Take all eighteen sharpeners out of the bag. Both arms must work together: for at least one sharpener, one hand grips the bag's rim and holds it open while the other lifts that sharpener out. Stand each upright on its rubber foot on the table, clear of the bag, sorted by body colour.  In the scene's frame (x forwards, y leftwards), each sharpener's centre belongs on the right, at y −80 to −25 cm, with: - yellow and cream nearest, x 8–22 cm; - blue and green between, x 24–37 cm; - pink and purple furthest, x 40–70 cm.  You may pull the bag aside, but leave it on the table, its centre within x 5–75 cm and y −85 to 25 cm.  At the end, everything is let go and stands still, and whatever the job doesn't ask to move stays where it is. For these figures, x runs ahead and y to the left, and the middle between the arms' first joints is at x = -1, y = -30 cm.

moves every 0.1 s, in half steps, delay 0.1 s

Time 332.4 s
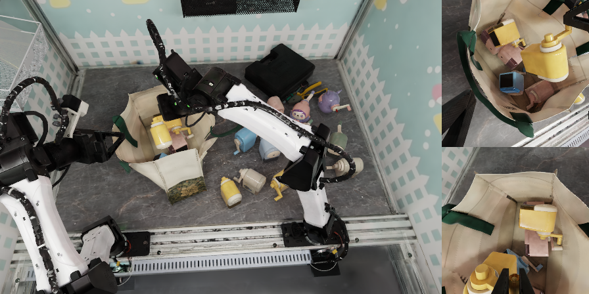C561 R463652365452578539583526550009 L430643340551553568586461467094

R520394497517500521492
R518392499519500523492
R516394499519500523492
R516400499517502523492
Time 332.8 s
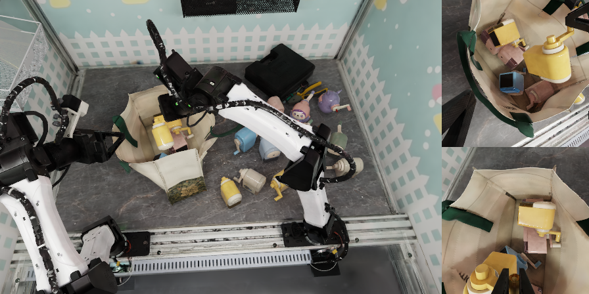C561 R464651364452578539582525551009 L430643340551553568586461467094

R512414499515502521492
R506442500509502515492
R500478504504500506492
R496508506
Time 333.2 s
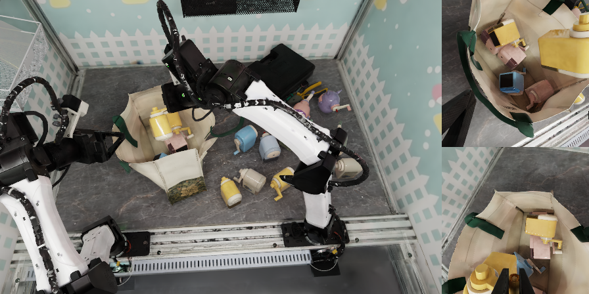C561 R466637364443570544579531553009 L430643340551553568586461467094

R496524506
R494524502498500494492
R494524502
R494524502
R494524502
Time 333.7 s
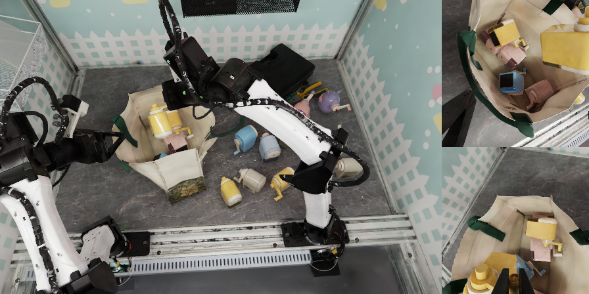C561 R466636364443569545579531553009 L430643340551553568586461467094

R494520502
R496514502
R498508500
hold
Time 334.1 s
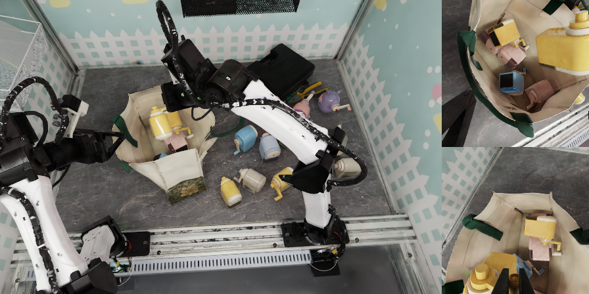C561 R465639365445571544580530553009 L430643340551553568586461467094

hold
R502496500
R502496500
R502496500
R502496498
R500496498
R500496498
R502496498
R502496500
R546472495494500504492
R589446491490500505492
R633434483486502505492
R664424475486504505492
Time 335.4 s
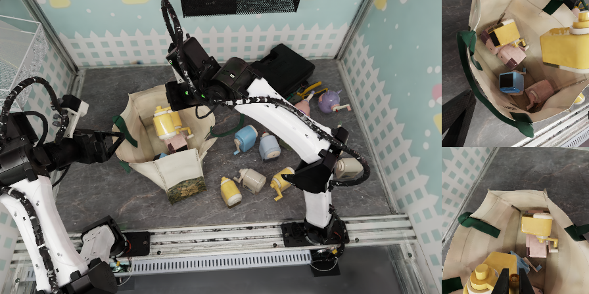C561 R470638366445572543581531551009 L430643340551553568586461467094

R670446463484504501492
R665478457478502495492
R655522459473502486492
R650550462469504480492
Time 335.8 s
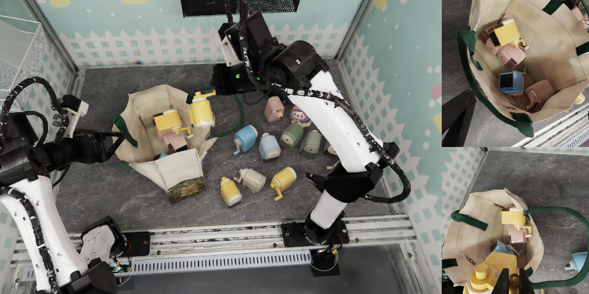C561 R498626366447572545583535543009 L430643340551553568586461467094

R644572462467504476492
R638576460467506474492
R633580457467506474492
R629586455465506474492
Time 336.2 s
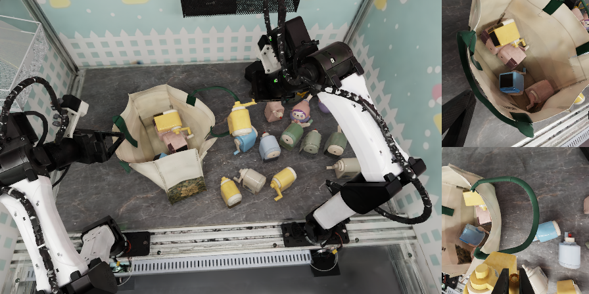C561 R522636365461583539591529530009 L430643340551553568586461467094

R625594451463506476492
R621598447461504476492
R614598440459502478492
R610596436457502480492
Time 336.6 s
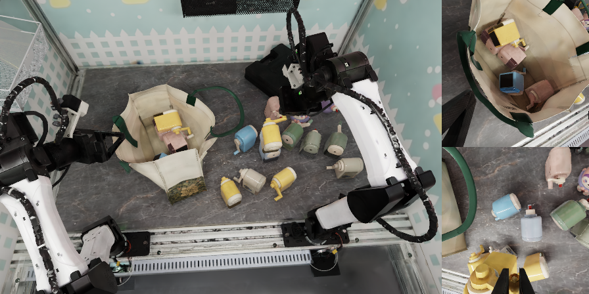C561 R544651362477593527597519518009 L430643340551553568586461467094

R606596426455502483492
R607596418455502487492
R605592408454500495492
R602586404456500502492
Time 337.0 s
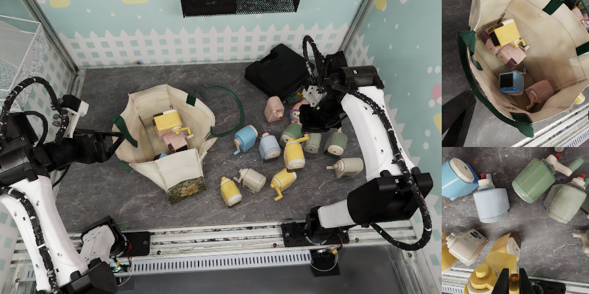C561 R562668355486599510599513508009 L430643340551553568586461467094

R590574423475500517492
R579566444492498530492
R547554475510496531492
R518550497520490529492
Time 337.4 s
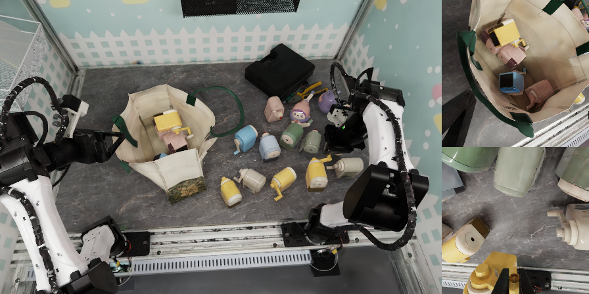C561 R582682347483599500598517496009 L430643340551553568586461467094

R488542503517486523492
R478534501511488519492
R476516495505492516492
R477504489501496514492
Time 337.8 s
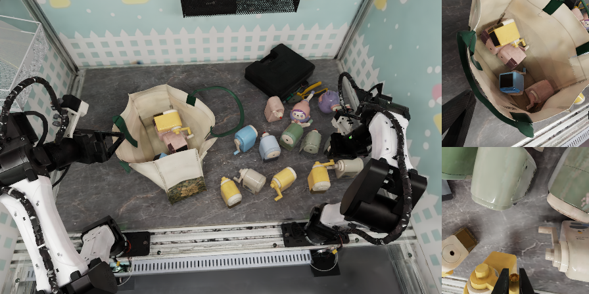C561 R585690348478597508598522503009 L430643340551553568586461467094

R475496483497498514492
R473496478493500516492
R473496474491500516492
R473496474491500516492
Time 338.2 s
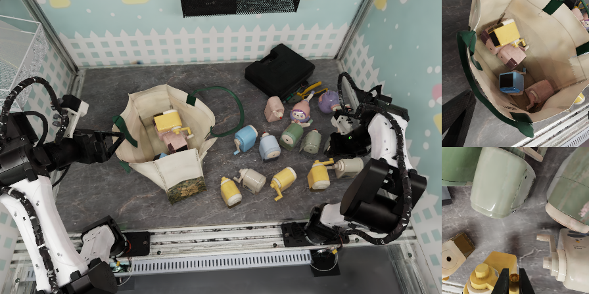C561 R585690350478597511597522505009 L430643340551553568586461467094

R475496473491500514492
R479498475491500512492
R485498479492500508492
R493500488494500504492
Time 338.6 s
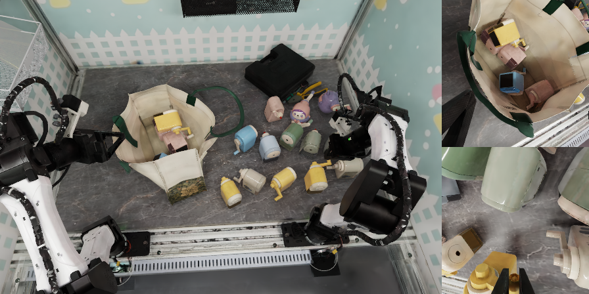C561 R583690348473596509596526504009 L430643340551553568586461467094

R496500494
hold
hold
hold
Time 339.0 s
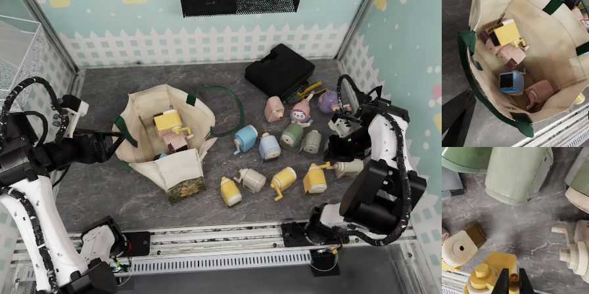C561 R582689346471596507596528504009 L430643340551553568586461467094

hold
R504516504
R506530506
R506540508
R505542510
R507540514
R507538512
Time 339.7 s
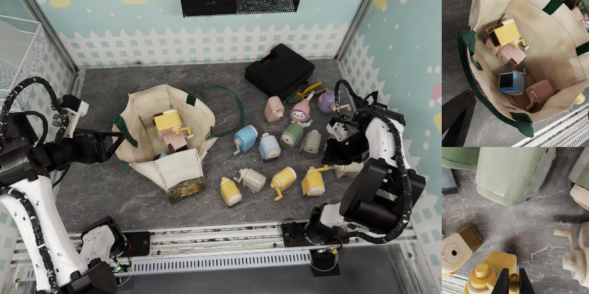C561 R582694345471596506596529504009 L430643340551553568586461467094

R507526512
R507516512
R507510512
R506510508
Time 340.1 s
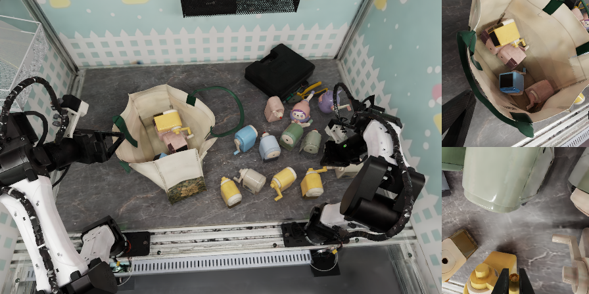C561 R582697346472596507596528504009 L430643340551553568586461467094

R504508508502500498522
R504508506502500498522
R504508504500500500517
R504506504
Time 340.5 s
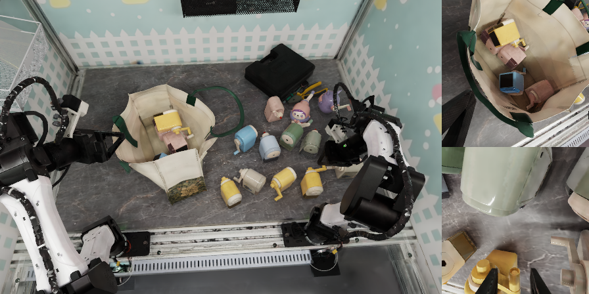C561 R582698347472596507596528504029 L430643340551553568586461467094

R502504504
hold
R504476500
R508454498
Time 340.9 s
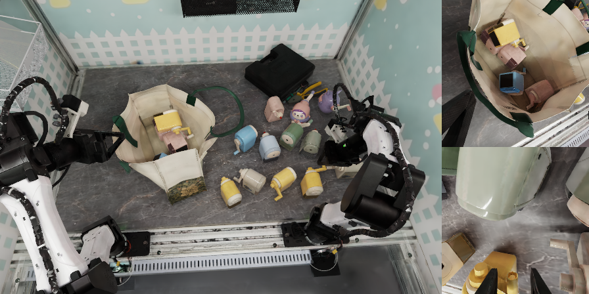C561 R582698347472596507596528504029 L430643340551553568586461467094

R512412497
R518378493
R515360485
R507358474
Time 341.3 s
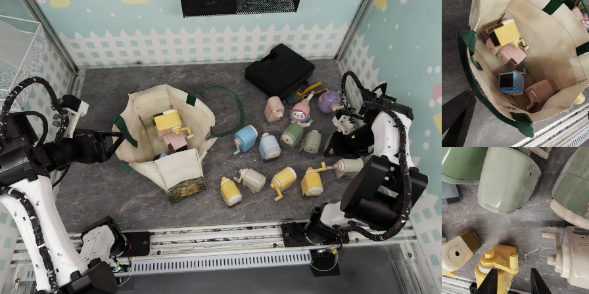C561 R586686350473596511596527504029 L430643340551553568586461467094

R496406468490496503500
R490456467488496505500
R488492467486498505500
R493498478490498503500
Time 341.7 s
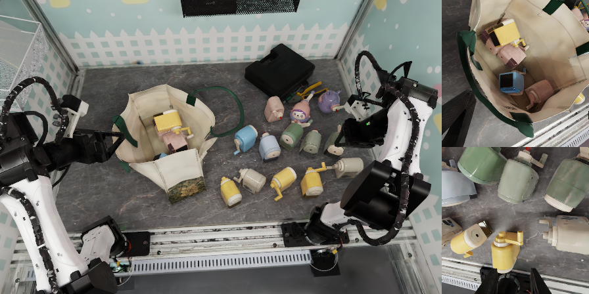C561 R587671349474596512596526504029 L430643340551553568586461467094

R499498486494498502500
R501498488
R502498492
R502496496
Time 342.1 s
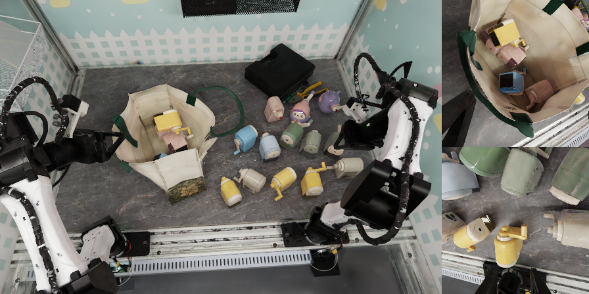C561 R586671346471595508596528504029 L430643340551553568586461467094

R502496498
R504496500
R504498502
R504498502
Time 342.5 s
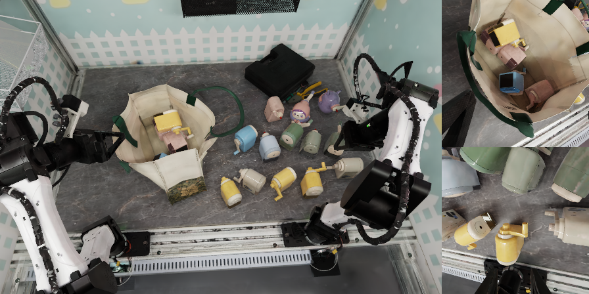C561 R586671346471595507596529504029 L430643340551553568586461467094

hold
hold
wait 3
R475496521510494497500 L507512522492496508500
R452490541520488493500 L516522545485492515500
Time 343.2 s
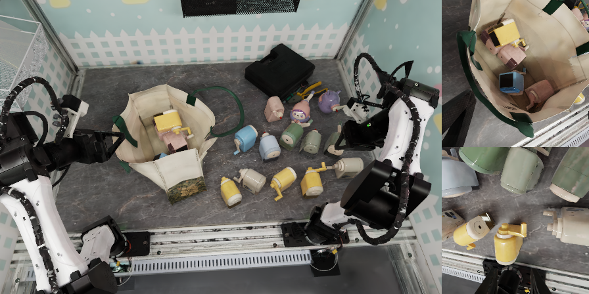C561 R586671346472596507596528504029 L431643340551553568586461467094

R413486559537480492500 L534530572480478527500
R390484566546476495500 L535534596478458537500
R371482557552476505508 L530554614480438541500
R363480556553478513508 L513570627486420543500
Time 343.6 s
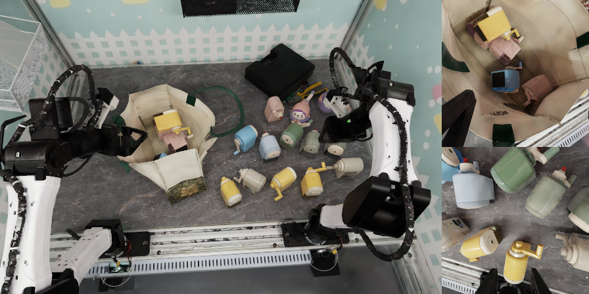C561 R573670352475595517595521523031 L444648346547566558588468465094

R355474544551478521516 L501580624498410542500
R350466536551476527512 L500586614508410538500
R349458518546474535518 L503590596522414535500
R348454503544474539512 L509592587532418534500
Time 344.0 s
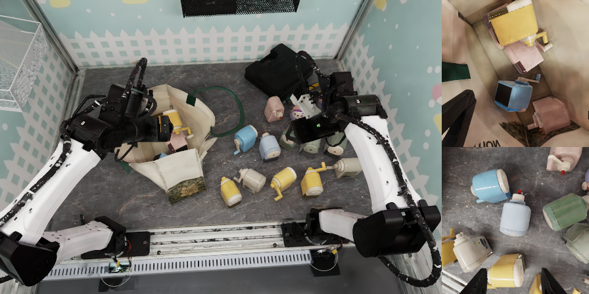C561 R550668355465588531587519545050 L453665359515580558599487493094

R350448488536472538518 L506586574540428528500
R351442478530470538512 L502574568545436525500
R350442488522472529518 L487548561543448516500
R348448500517474521512 L481528557537462510500
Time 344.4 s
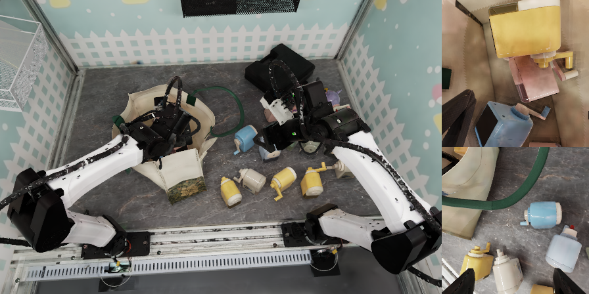C561 R527663350446577534573523564073 L458683367485574565598504518094

R350450500515480523518 L478504543530472506500
R356442496516484531512 L478494529522482505500
R404448497514494529507 L481494517514486507500
R446450507513500525500 L479500509510488509500
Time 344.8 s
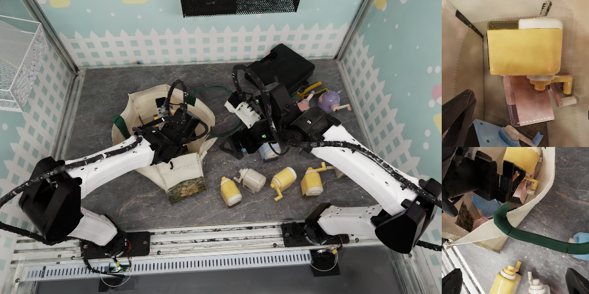C561 R506660346436572526560526576093 L458685371479566572596501527094

R475460519511506519500 L480502505506490508500
R483466517509506515500 L480504505506490508500
R485470515509504513500 L482506503504492508500
R487472513509504511500 L488506501502494506500
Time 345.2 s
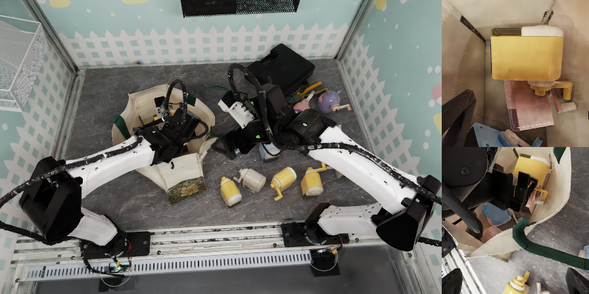C561 R502658346433569527559527576094 L457685372476564573595501530094

R489476511508502508500 L492502500
R492480506506500506500 L496500500
R496488504
R498496500
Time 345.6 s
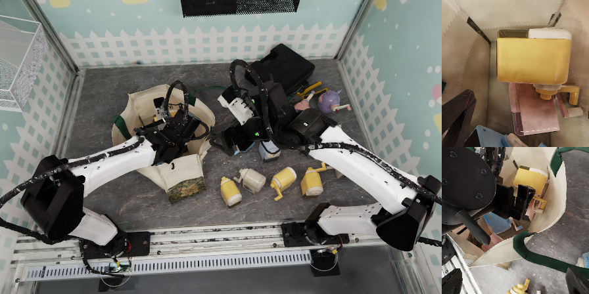C561 R501655348431565530559527576094 L456685372473563573595503532094

hold
hold
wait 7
L501526512498500500500
L501550524496498498500
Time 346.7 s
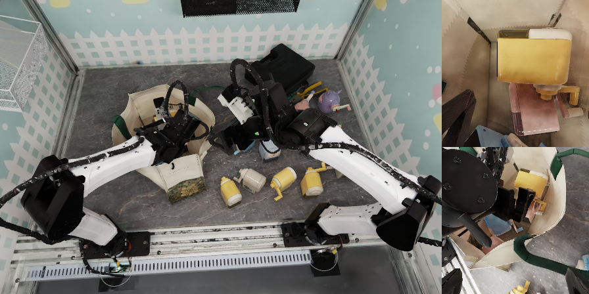C561 R500654348430565531559527576094 L456685372473563573595503532094

L496562540496498498500
L493558550
L497538550502502494500
L503526550504504494500
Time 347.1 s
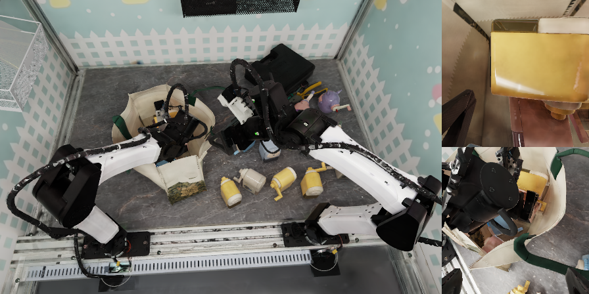C561 R500654348430565531559527576094 L454694376470565570593506535094

L502524542502504496500
L500520536
L505508526502506496500
L509500519502506498500
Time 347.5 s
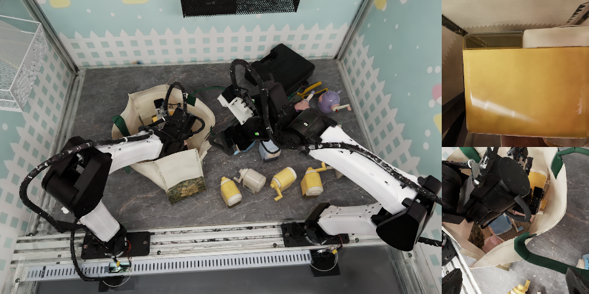C561 R500654348430565530559527576094 L452699382470565570593504536094

L509498513502506498460
L507498510502504498460
L508498508502504498460
L508498508502504498460
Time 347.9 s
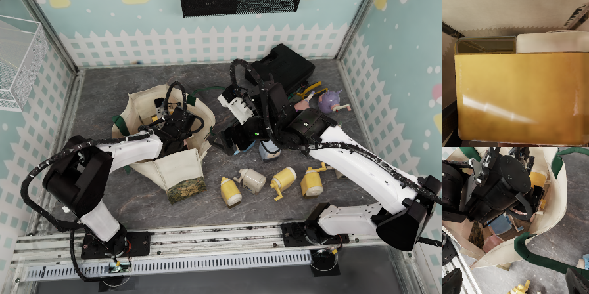C561 R500654348430565530559527576094 L453699383471565570594504535087

L508498508502504498460
L506498506
L504498504
hold
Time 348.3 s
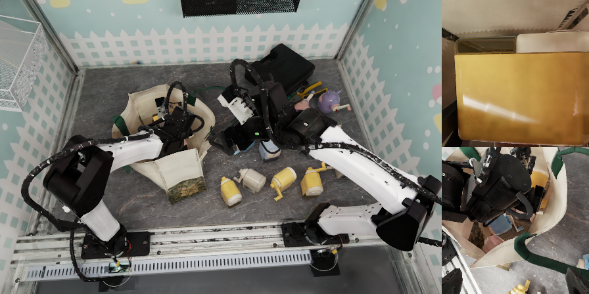C561 R500654348430565530559527576094 L453699383473565571594503533087

hold
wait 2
R527490481486504505500 L500480500
R554480465473506511500 L500460500
R585460449457510520500 L507434480494504498490
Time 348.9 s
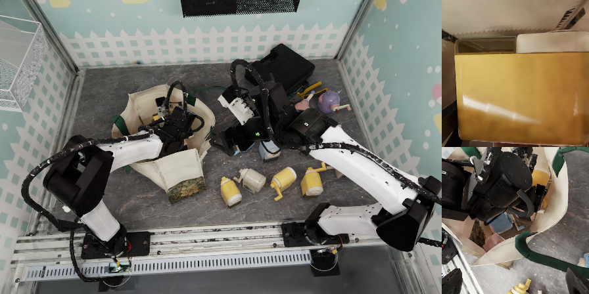C561 R502654347430565529558529576094 L454699384473565571594503533087

R598446435444514527500 L514408463490510497490
R593432451434516534493 L524402423482520495490
R582422469430516542493 L530412392474526495490
R571428514425518546491 L532432360462536494490
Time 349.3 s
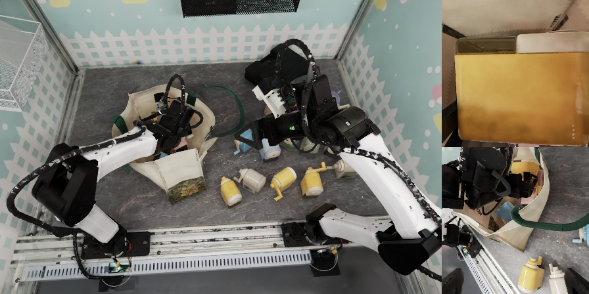C561 R518643344424560525561552560089 L455690378478570568596504527087

R561442548423516548495 L527444345456540496490
R547464559421512546494 L531420372462542492490
R535482560425510546500 L540392402473546486490
R504502542434506540500 L554370461489542483490
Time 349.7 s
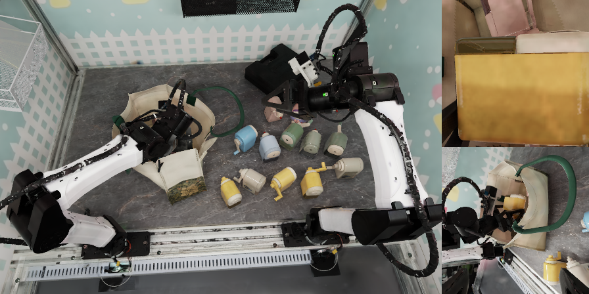C561 R531633357416550520554579528081 L461680360495581558600502506087

R476502529448506537500 L562366499501540480490
R471498514464504526500 L579376522509542480490
R480498507477502517500 L590390535513544481490
R490502505483500511500 L610408532511552481490
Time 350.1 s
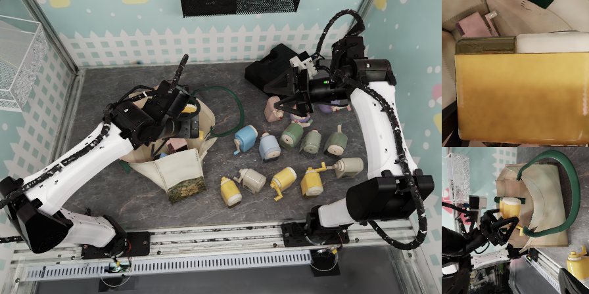C561 R531633362410542514543590507080 L473660362516580558599490487087

R494506504488500507500 L627414527513556479490
R494508504490500505500 L638424510511560475490
R494508504490498505500 L645432494510564472490
R496510502492498504500 L635442478507562474490
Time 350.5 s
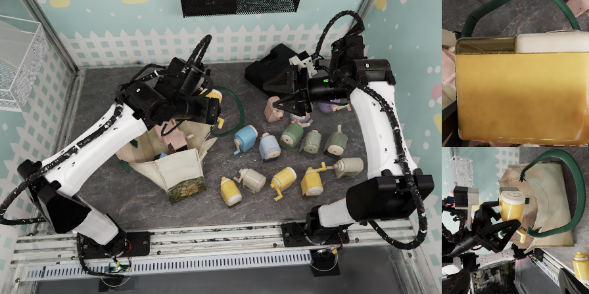C561 R530632363409540514541591504080 L489652368535577553592483464087

R496510502494498504500 L628448467507558474490
R498506498 L588454471507540478490
L553454479507526482490
L529454490509514484490
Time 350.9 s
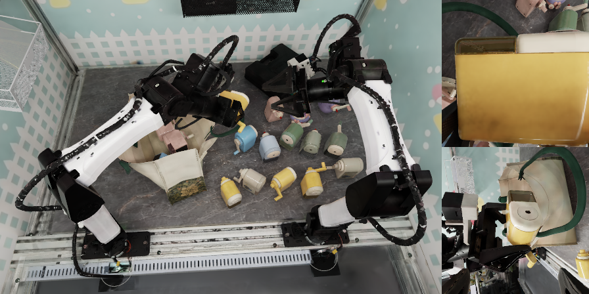C561 R530634363409539512539592501080 L505651365552575542579476444087

L520452495509508486490
L516456497509506488490
L516456497509506488490
L512464497509504490490
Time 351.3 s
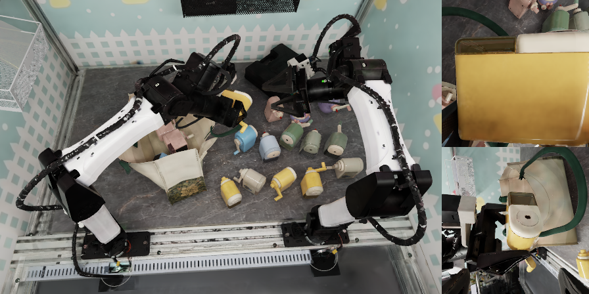C561 R530633363408539512539592501080 L506649365555573541577475441087

L510476497506504492490
L504486494
L500488496
L498492496
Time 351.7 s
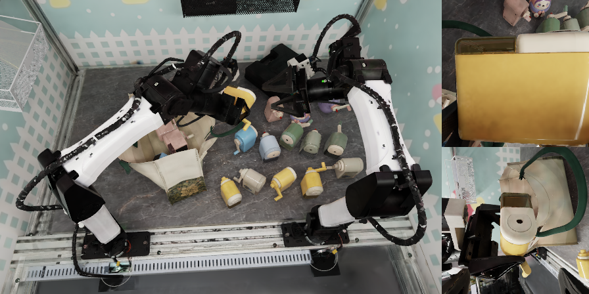C561 R530633363408539512539592501080 L508647365558570541575474439087

L496492496
L496492496
L496494498
hold
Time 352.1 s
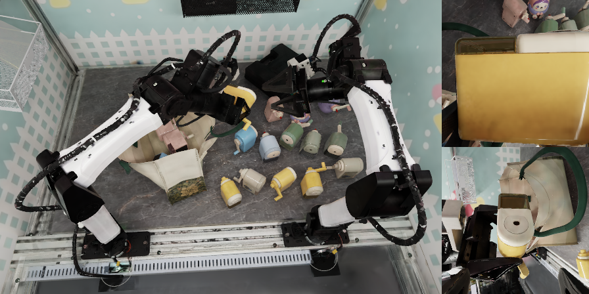C561 R530633363408539512539592501080 L508645365559569542574474439087

L498504500
L498506500
L498506500
L498506500
L498506500
L498506502
L498504502
